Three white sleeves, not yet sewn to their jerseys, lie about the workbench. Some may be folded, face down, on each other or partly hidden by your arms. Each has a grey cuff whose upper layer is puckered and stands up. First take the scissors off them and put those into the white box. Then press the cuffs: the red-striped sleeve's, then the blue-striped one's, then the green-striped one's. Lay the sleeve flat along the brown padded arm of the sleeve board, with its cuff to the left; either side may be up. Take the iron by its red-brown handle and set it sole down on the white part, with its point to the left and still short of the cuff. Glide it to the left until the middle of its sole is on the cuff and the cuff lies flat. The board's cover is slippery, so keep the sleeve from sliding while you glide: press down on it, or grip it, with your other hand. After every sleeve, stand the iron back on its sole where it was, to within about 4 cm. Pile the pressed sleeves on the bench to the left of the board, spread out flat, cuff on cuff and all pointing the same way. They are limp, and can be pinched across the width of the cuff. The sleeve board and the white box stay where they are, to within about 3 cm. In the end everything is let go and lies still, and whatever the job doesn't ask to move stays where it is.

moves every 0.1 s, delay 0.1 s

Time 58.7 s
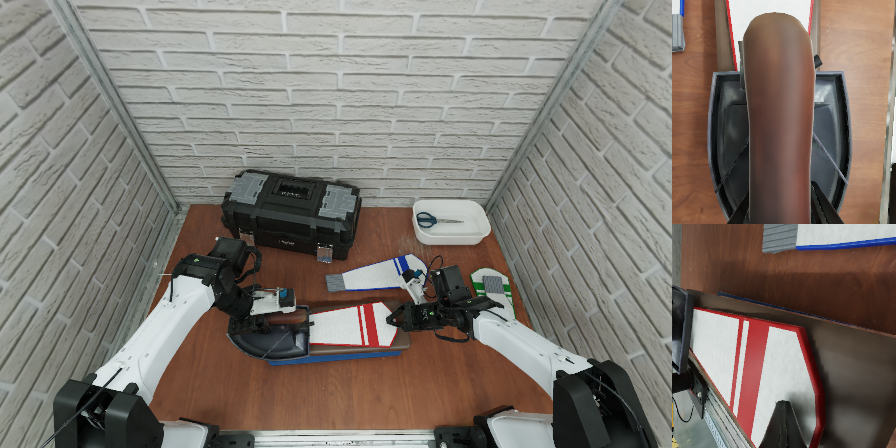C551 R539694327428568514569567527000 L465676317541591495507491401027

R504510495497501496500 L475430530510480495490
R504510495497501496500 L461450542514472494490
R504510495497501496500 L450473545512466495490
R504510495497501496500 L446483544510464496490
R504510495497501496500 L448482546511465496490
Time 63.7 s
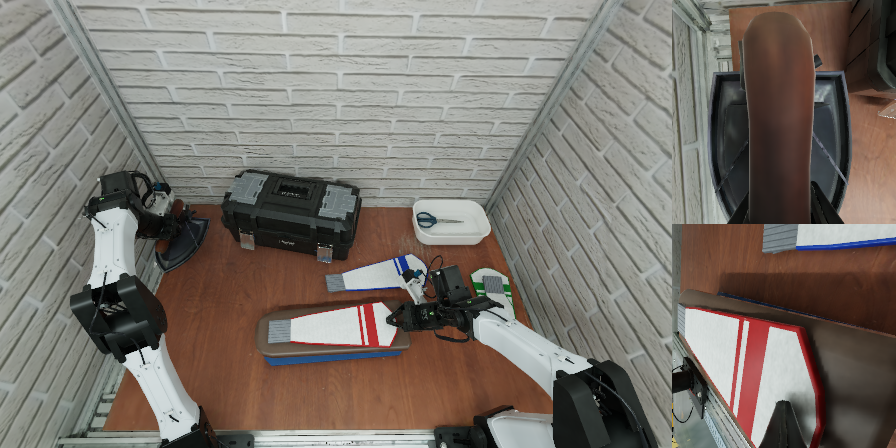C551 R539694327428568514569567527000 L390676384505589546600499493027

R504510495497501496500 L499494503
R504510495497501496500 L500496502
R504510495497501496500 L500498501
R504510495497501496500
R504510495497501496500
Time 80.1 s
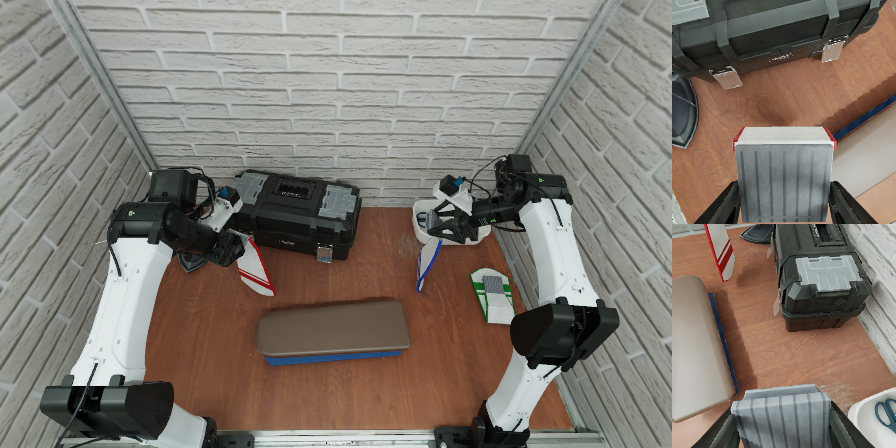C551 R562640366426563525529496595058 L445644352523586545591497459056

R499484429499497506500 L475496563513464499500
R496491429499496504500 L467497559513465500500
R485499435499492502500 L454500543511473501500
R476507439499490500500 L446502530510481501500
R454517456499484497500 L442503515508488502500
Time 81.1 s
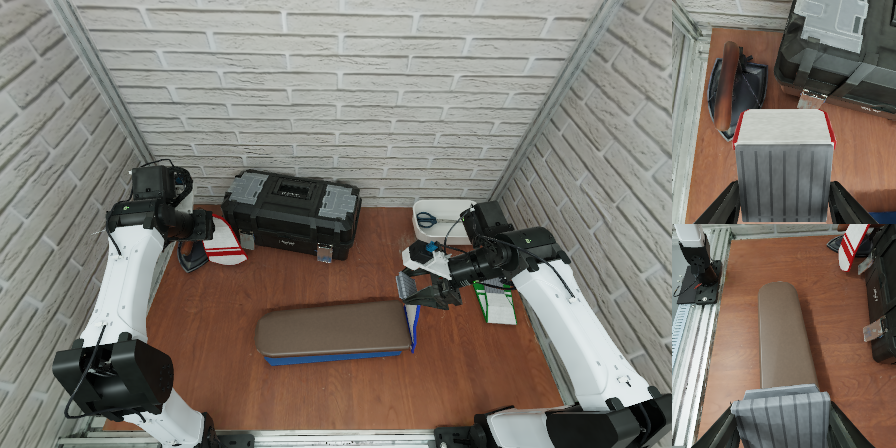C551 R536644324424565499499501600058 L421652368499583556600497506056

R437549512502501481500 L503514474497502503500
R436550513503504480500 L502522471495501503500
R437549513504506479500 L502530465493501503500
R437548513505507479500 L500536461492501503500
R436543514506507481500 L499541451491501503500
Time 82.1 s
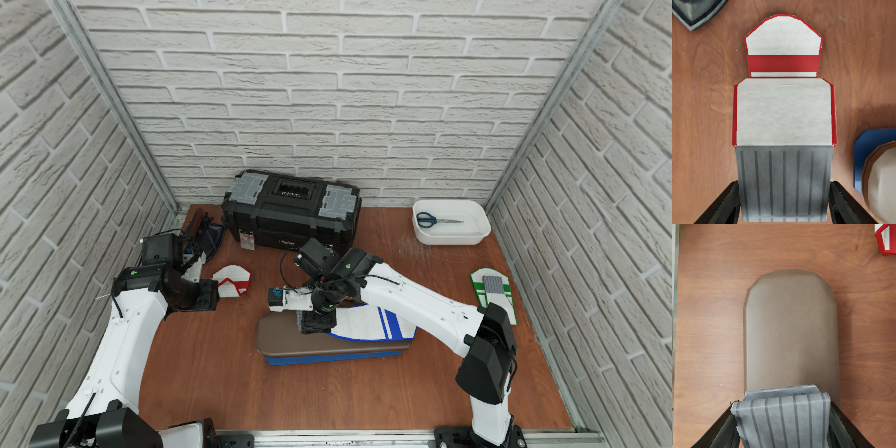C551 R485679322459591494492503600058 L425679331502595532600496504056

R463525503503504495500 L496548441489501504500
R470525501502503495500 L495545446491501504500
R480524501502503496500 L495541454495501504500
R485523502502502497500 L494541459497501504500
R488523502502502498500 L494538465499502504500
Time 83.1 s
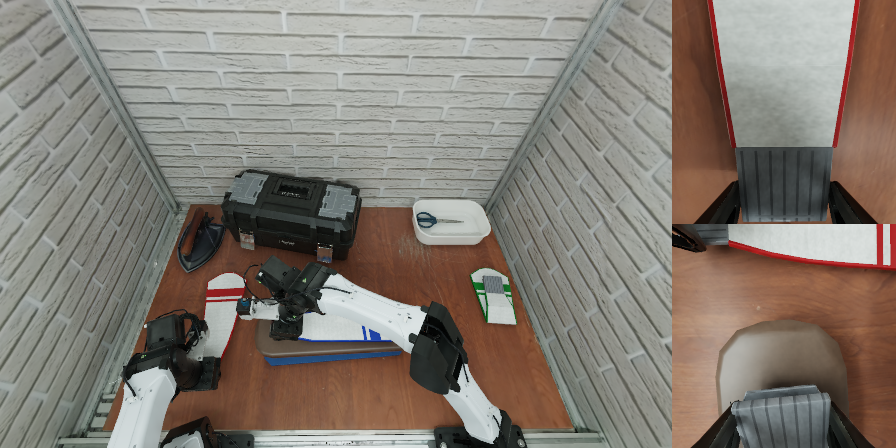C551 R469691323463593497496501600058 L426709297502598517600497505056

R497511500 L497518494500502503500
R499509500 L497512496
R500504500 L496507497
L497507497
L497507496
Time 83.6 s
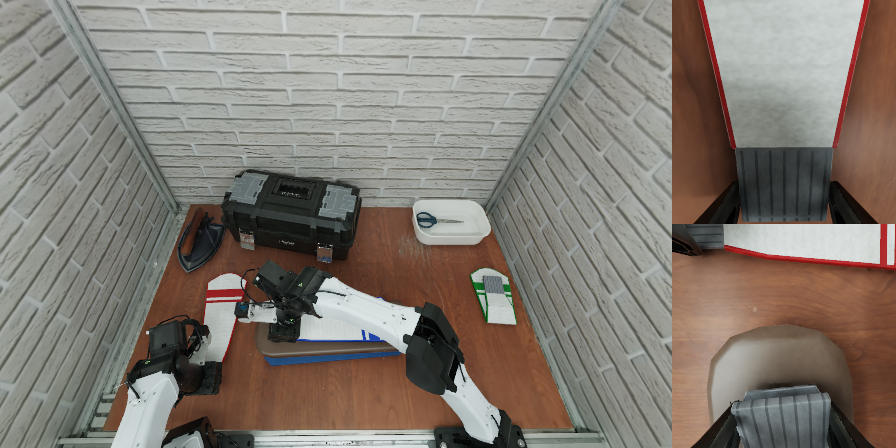C551 R469694323464593499496500600058 L426712296501598518600498504056

L497507496
L498505496
L498503496
L499502497
L499501498
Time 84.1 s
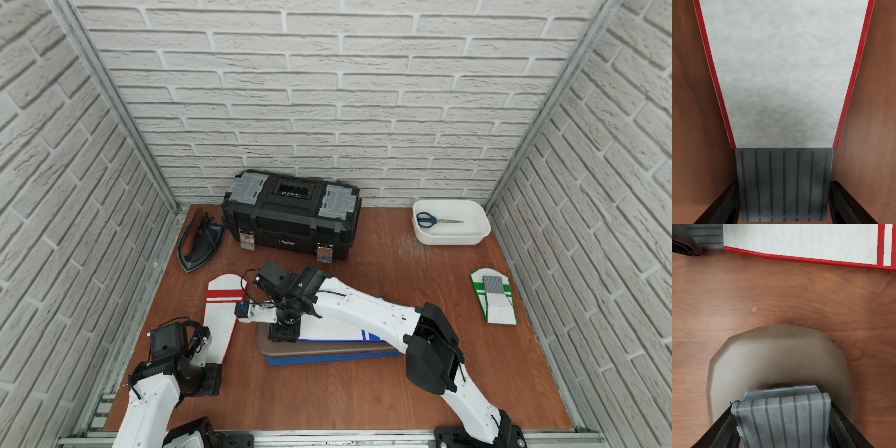C551 R469694323464593499496500600058 L425713296500598518600500503056

hold
hold
hold
R501500500500502500500
R501501500500504500500
R501501500500506500500
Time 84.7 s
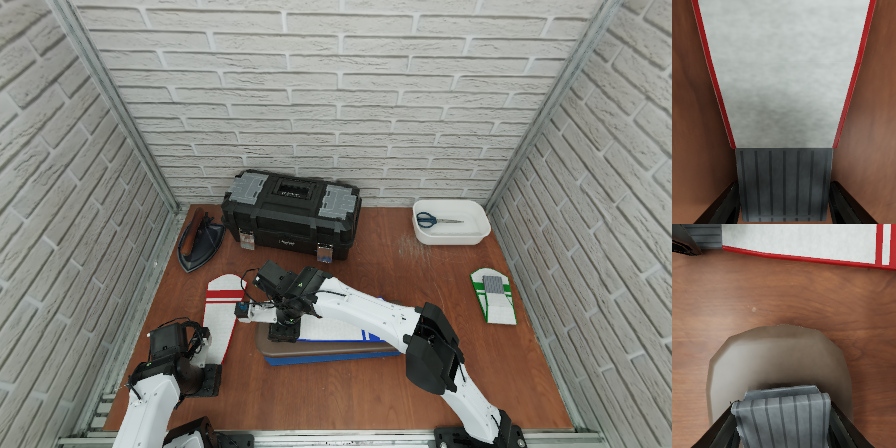C551 R469694323464593499497500600058 L425714296500598518600500503056

R499499501500507501500
R500499500500505501500
R500499500499503501500
R501499499499502500523 L501500499500499499526
R501499499499501500523 L501500499500499499526
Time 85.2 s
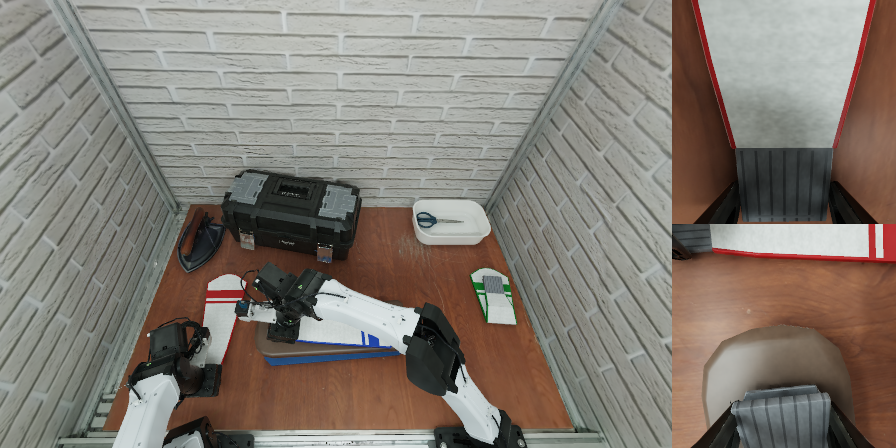C551 R469695323464593501502500600062 L425714296500598518600500503061

R501499499500501500514 L501500499500500499516
hold
R500498500
R499495501
R498483501 L501488500
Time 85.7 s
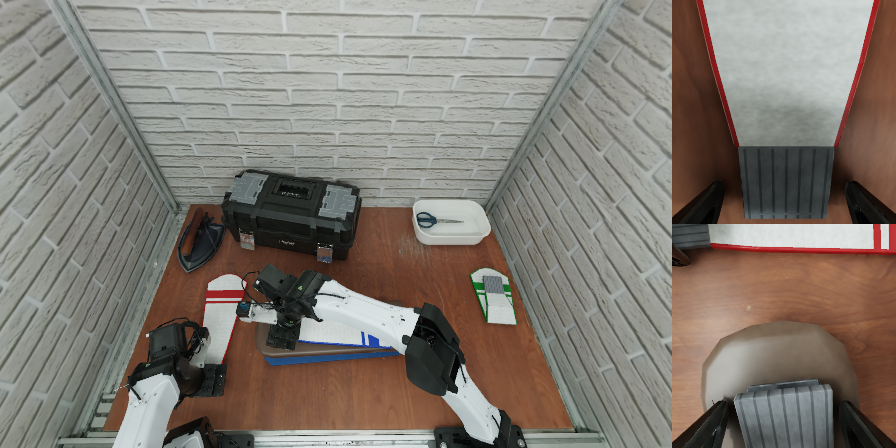C551 R469696322466594500504501600080 L425713296499598518600500503081

R499471501 L501477500
R508463501498504501495 L497466511502501500500
R519464502495508501495 L494459522503501500500
R540478501489516500493 L487463542505502500500
R553484502485522501493 L482469556505502499500
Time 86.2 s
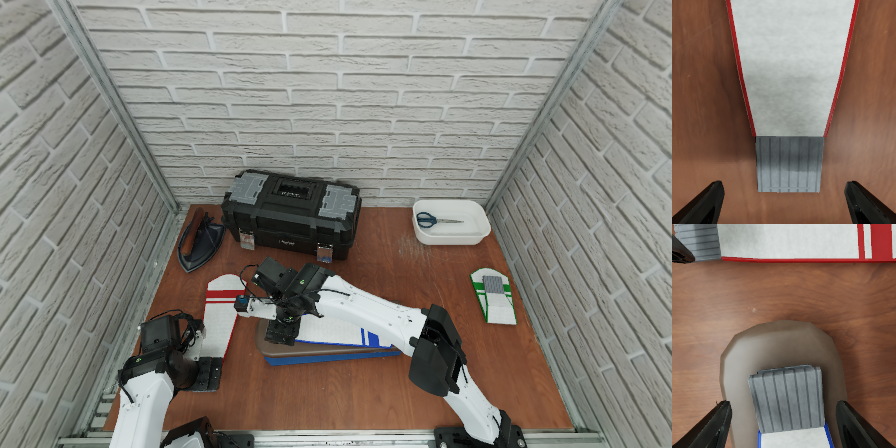C551 R471688322465594500507503600075 L423704299499598521600501504081

R561488506483528503493 L478474568506503499500
R556489509484530506493 L474473577510504500500
R550490507485530509493 L473469582514504502500
R547490506485529511493 L472467584515504502500
R546490506486529514493 L473469583514504501500
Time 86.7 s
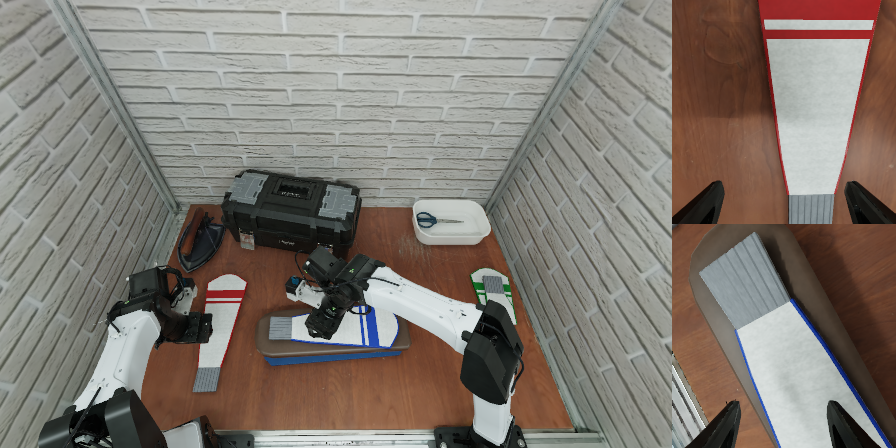C551 R497687322465594493541522589062 L414695323501597524600499502081

R546489508487530515493 L473470582513504501500
R545489508488529516493 L474470581512504501500
R544489509489529517493 L475470580512505501500
R543490508490528519493 L475476579511505500500
R544491508491528519493 L476482577510505499500
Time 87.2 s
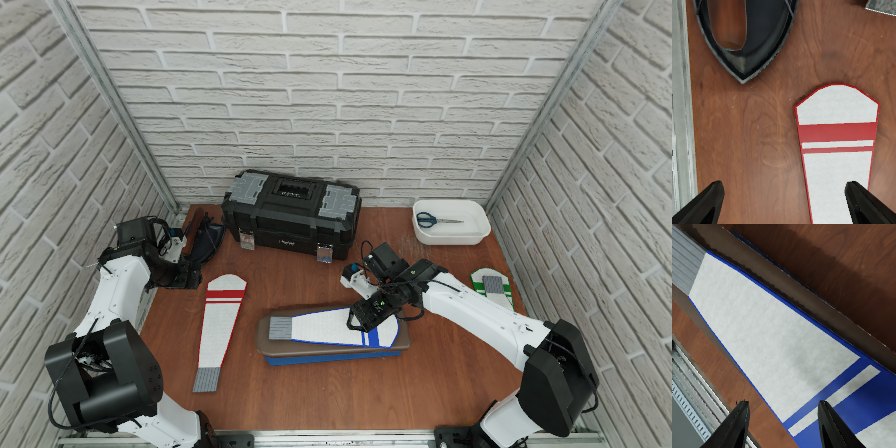C551 R520686323451587495568541560049 L403684355500593538600500499081

R542490508493526519493 L477494574508504499495
R540489509495525519493 L478502571508504499495
R531490508497520517493 L482506559506504499493
R523491506498515515493 L486506548506504499493
R509491505500507511493 L493503529504503499493
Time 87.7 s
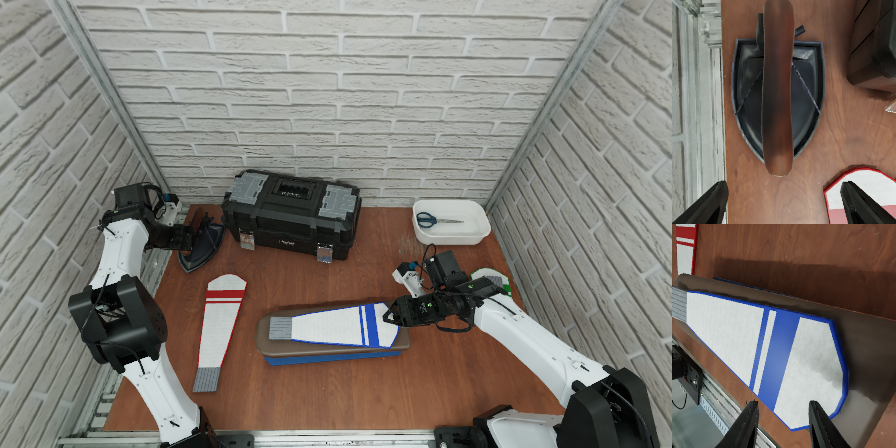C551 R540685325437577509576559528036 L393683383502588547600500496073

R500492503501502508493 L497500516503502499493
R497493503502500505493 L500498508502502499495
R497495503502500504493 L499498507
R498495503502500503493 L499499508
R498496503502499503493 L499500508
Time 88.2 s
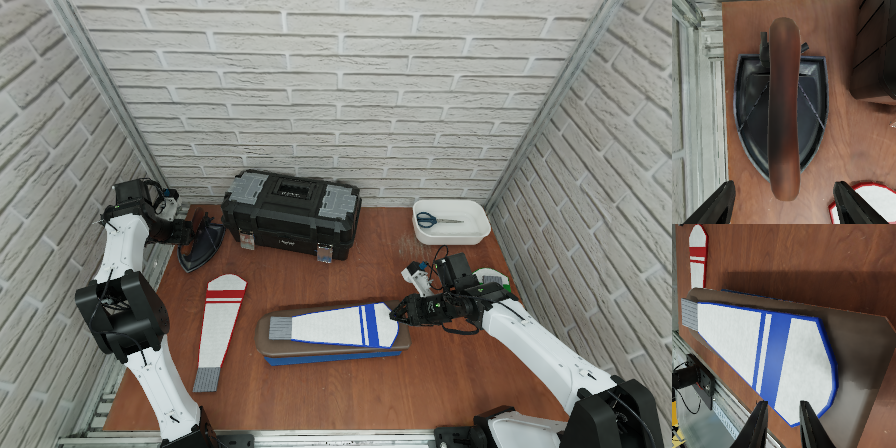C551 R541684326433573511574563523024 L392683386503588548600499495065

R499496502502499502493 L499500507
R499497501501499501493 L500501504
R500498501501499501493 L499500503
R500499501501500500494 L499499503
R500499501501500500495 L499499502
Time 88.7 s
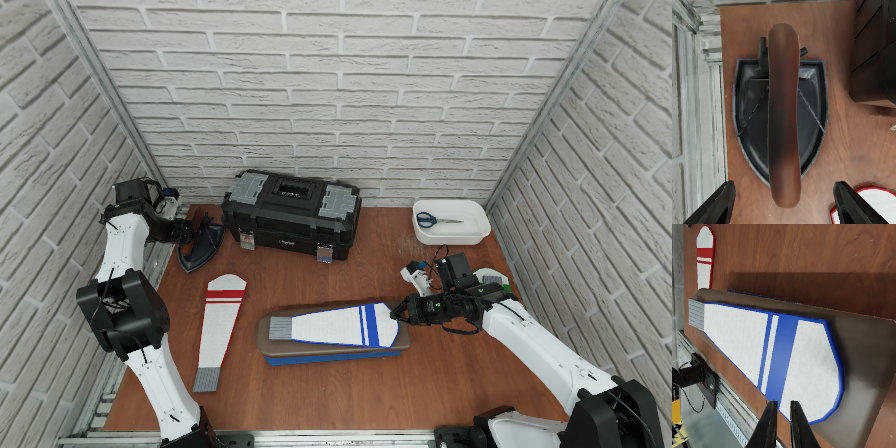C551 R540683326431572511572565524009 L392684388504587549600499494065

R501500501501500500495
R501500500500500499495
hold
hold
hold
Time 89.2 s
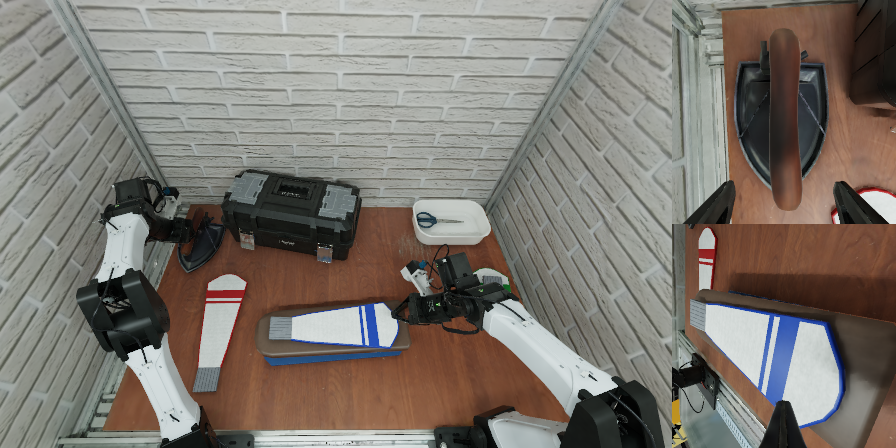C551 R540683326431571512572565525000 L392683388504587549600499493065

hold
R501501500500500500506
hold
R500511499500501500500 L500510503
R499522498500503500500 L500520507
R498527497500503500500 L500531513499500501500
R499525500500504500500 L501540517
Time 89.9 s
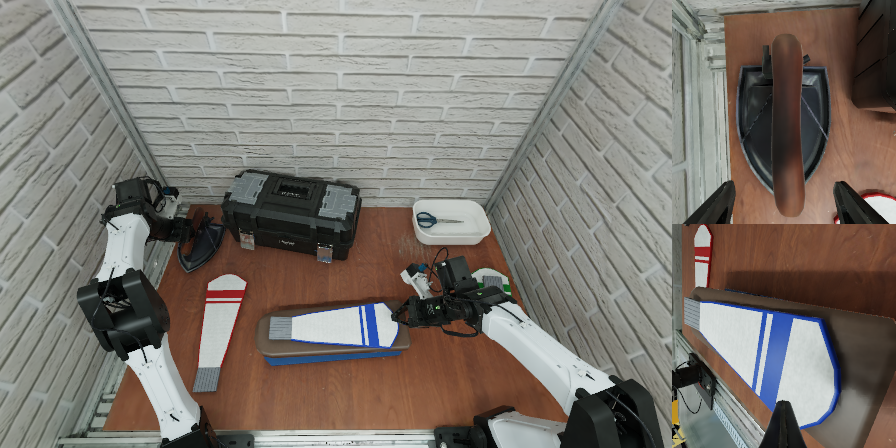C551 R541687325431572511572565524000 L391685390504586550600500493065

R497518505502503500500 L502541518498500500495
R496516506502502500500 L502536517499500501495
R497518505 L503527517500500501493
R497522504 L504519517501500502493
R498518503 L504510513501499502493
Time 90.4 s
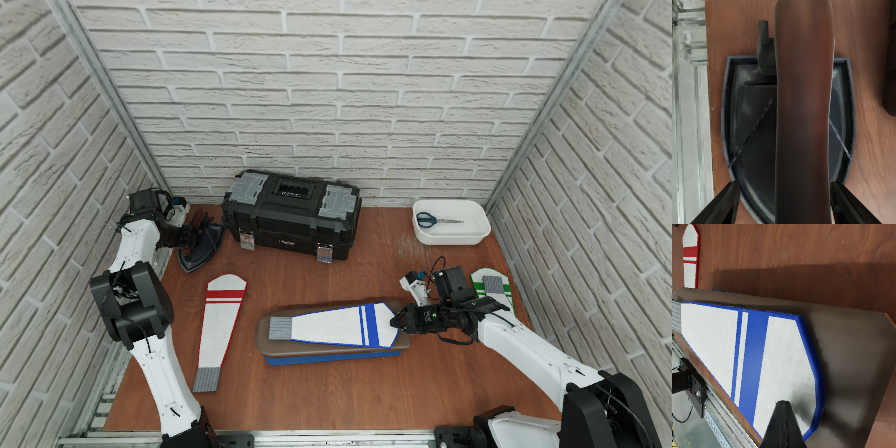C551 R541694325432572514572565523000 L391701394505588548600498493056

R498513502 L503502511
R500513500 L502495509
R501513499498501498500 L501494508
R501513498497501498500 L502495506
R501513498497501498500 L502496506
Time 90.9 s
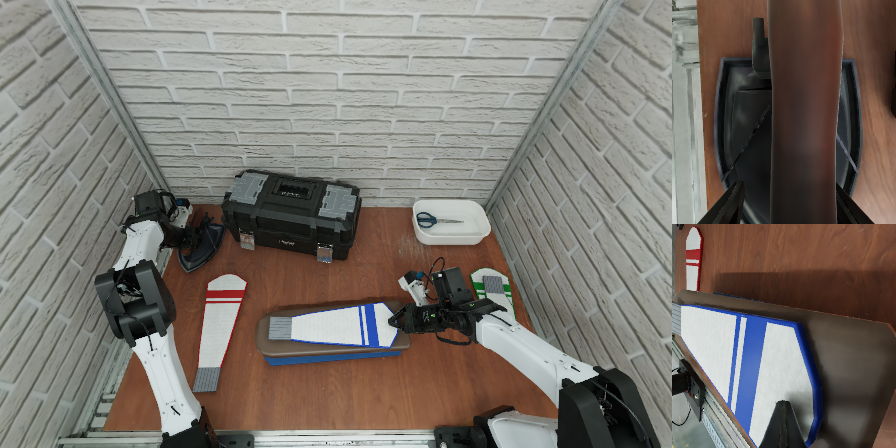C551 R540694326430570515571566525000 L391702396504588548600499493053

R502513498497502498500 L502498505
R502512496497501497500 L502499503
R503512496496501496500
R504512495496501496500 L499503499
R504512495496501496500 L499503499
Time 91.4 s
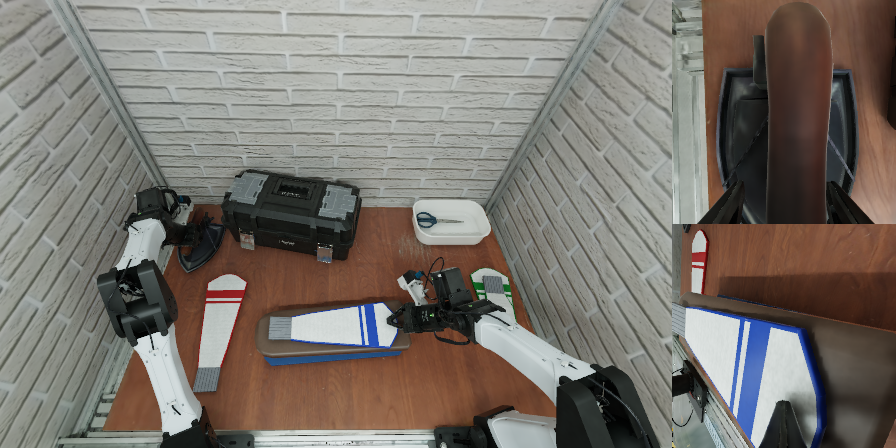C551 R539694327429568516570567526000 L391701397503587549600500494053

R504512495496501496500 L500502499
R504512495496501496500
R504512495496501496500
R504512495496501496500
R504512495496501496500 L501499501500501500491
R504512495496501496500 L503499504500502500491
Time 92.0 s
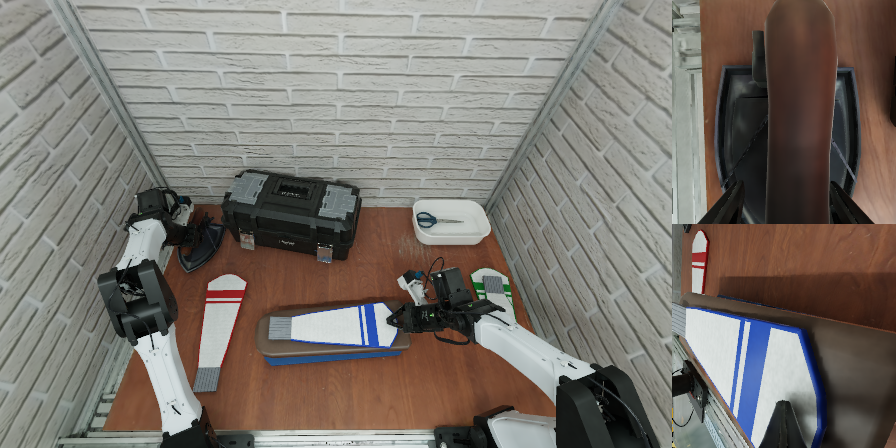C551 R539694327429568516570567526000 L391702397503587549600500494049

R505512495496501496500 L503499504500502500460
R505512495496501496500 L504500502500502499460
R505512495496501496500 L499500501500501501472
R505512495496501496500 L498500500500501501473
R505512495496501496500 L497500500500501501473
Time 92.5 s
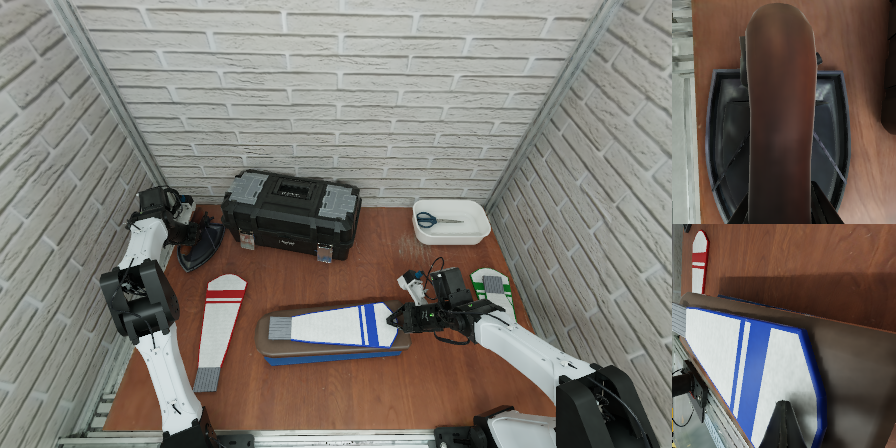C551 R539694327428568516570567526000 L393701398505587549600499493027

R505512495496501496500 L497500500500501501473
R505512495496501496500 L497488499501500501490
R505512495496501496500 L497476497
R505512495496501496500 L495453494502498501490
R505512495496501496500 L494430491504497501490
R505512495496501496500 L494411477505496501490
R505512495496501495500 L493394469509496501490
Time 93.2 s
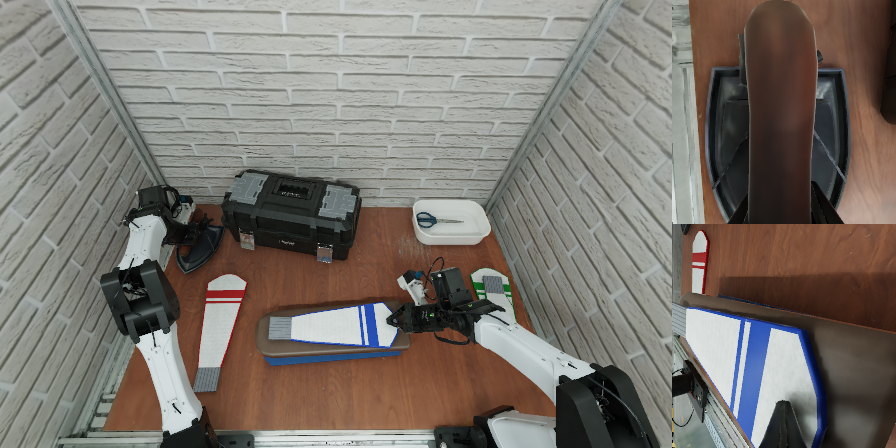C551 R539694327428568516569567526000 L393700394504591540600498493027

R505512495496501496500 L493382458514497501490
R505512495496501496500 L494369447517497502490
R505512495496501496500 L506361444521503503490
R505512495496501496500 L517354450526509505490
R505512495496501495500 L539361469532520506490
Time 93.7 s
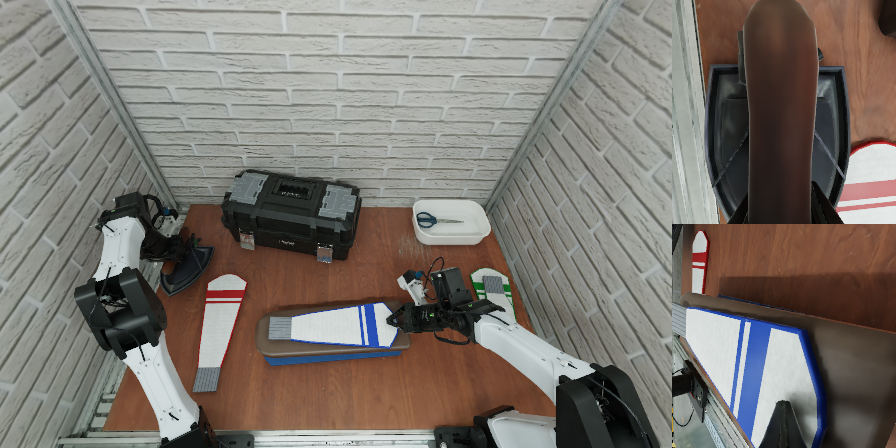C551 R539694327428568516569567526000 L391691371508597524600491500027

R505512494496501496500 L557376481534529504490
R505512495496501496500 L575399490532536501490
R505512495496501496500 L586419494528540498490
R505512495496501495500 L590432494525541495490
R505512495496501495500 L589435492525540494490
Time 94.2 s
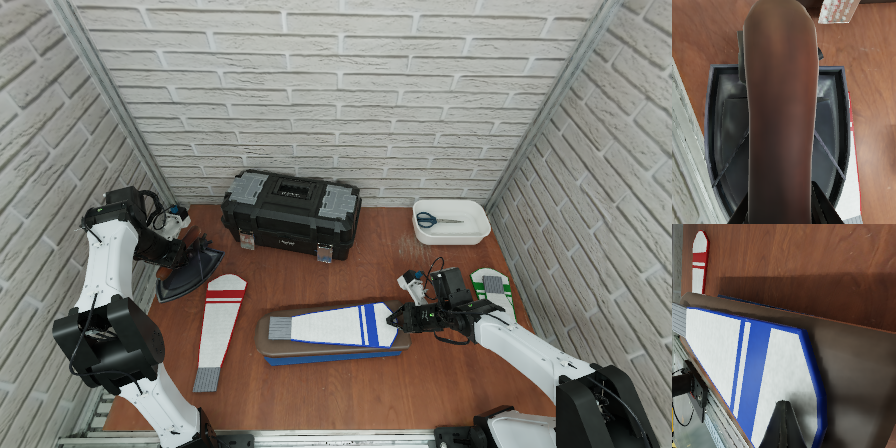C551 R539694327428568516569567526000 L411674358516596524593493465027

R505512495496501495500 L584433489526538493490
R505512495496501496500 L582429487527537492490
R505512495496501496500 L582427486526536491490
R505512494496501495500 L584430484525536489490
R505512495496501495500 L587435481522536486490
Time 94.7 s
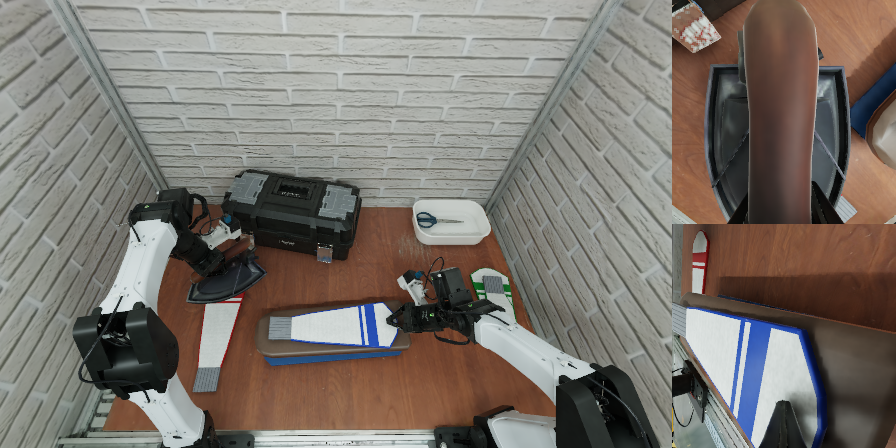C551 R539694327428568516569567526000 L437672353526596514569492428027

R505512495496501496500 L588438477520536485490
R505512495496501495500 L588439475518536483490
R505512495496501495500 L587438473517536483490
R505512495496501495500 L586439472516533481490
R505512495496501496500 L586440472514531480490
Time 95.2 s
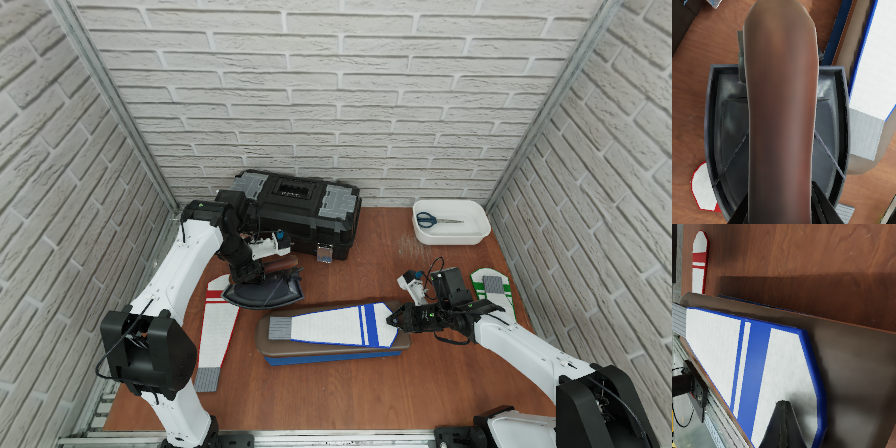C551 R539694327428568516569567526000 L461671346529596502535491407027

R505512495496501496500 L580447472513524480490
R505512495496501495500 L574453472511518480490
R505512495496501495500 L568460470509511480490
R505512495496501496500 L564464470508505480490
R505512495496501495500 L561467469508501480490
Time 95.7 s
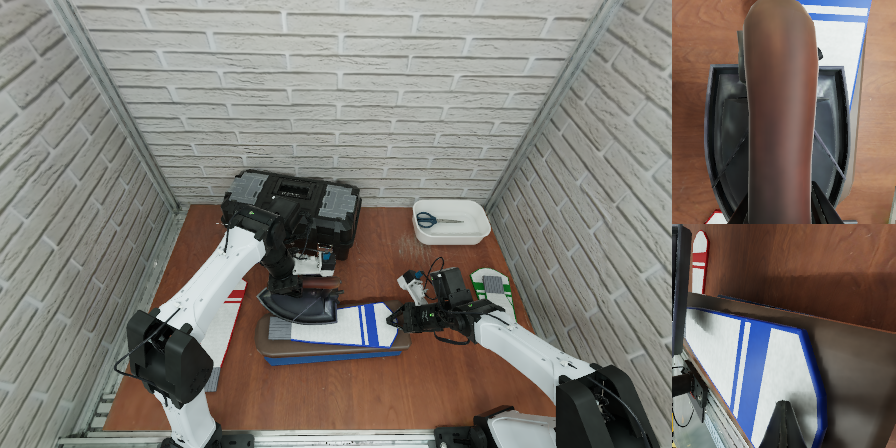C551 R539694327428568516569567526000 L485670336530595495506493400027

R505512494496501495500 L560463468508499479490
R505512495496501496500 L555457472510498479490
R505512495496501495500 L551451476511497478490
R505512495496501495500 L539451482510498479490
R505512495496501495500 L527450489508498479490
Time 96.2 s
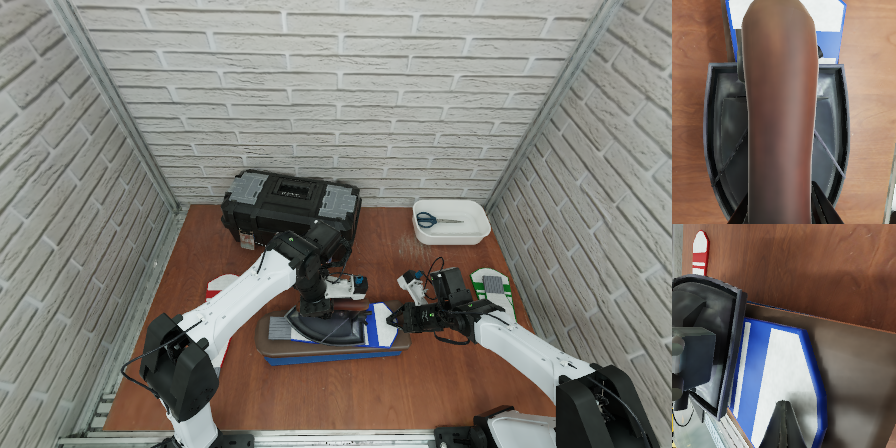C551 R539694327428568516569567526000 L503676326530595495505493400027

R505512495496501495500 L518450493508499480490
R505512495496501495500 L514450495508499480490
R505512495496501495500 L514450495508499480490
R505512495496501495500 L514449495508499481490
R505512495496501495500 L515450495508500481490
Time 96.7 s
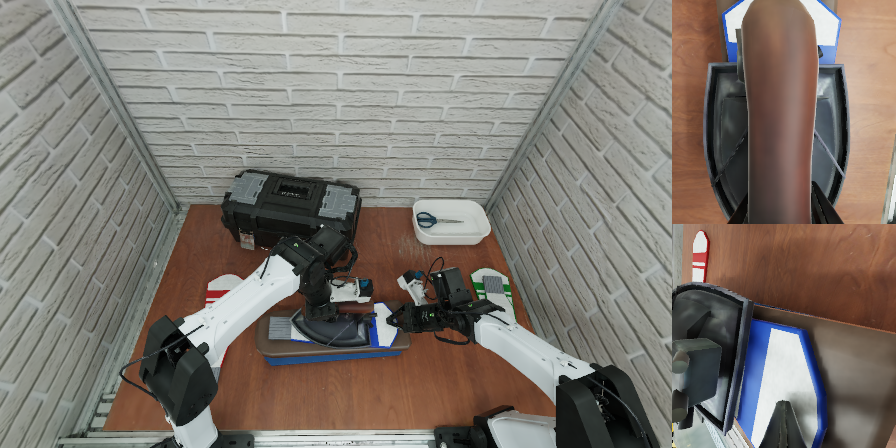C551 R539694327428568516569567526000 L503676325531595496507493400027

R505512494496501495500 L515451496508502481490
R505512495496501495500 L515455496507503482490
R505512495496501495500 L514462496506503484490
R505512495496501495500 L513472498504503488490
R505512495496501496500 L511481501503502491490
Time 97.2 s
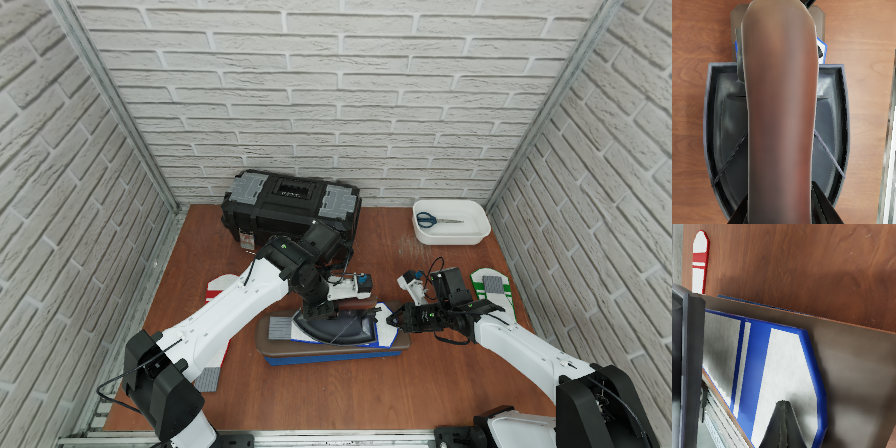C551 R539694327428568516569567526000 L505666323541591501508497400027

R505512495496501495500 L509489504503502494490
R505512495496501495500 L507493505503501496490
R505512495496501496500 L506494505503501497490
R505512495496501495500 L505495505503501498490
R505512494496501495500 L504496504
